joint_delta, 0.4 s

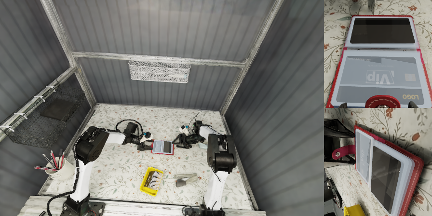R joints 0 119 79 -51 -54 -6, 367 -165 59, -3 81 -58, 8 -58 -81, 50. L joints -22 126 69 4 55 48, 376 4 16, 0 -89 -46, -100 0 -1, 56. Camera -78 -69 843, 70 1 -71, 5 -100 3

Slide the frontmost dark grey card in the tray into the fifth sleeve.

R489515513496525535491 L496505505486490507500
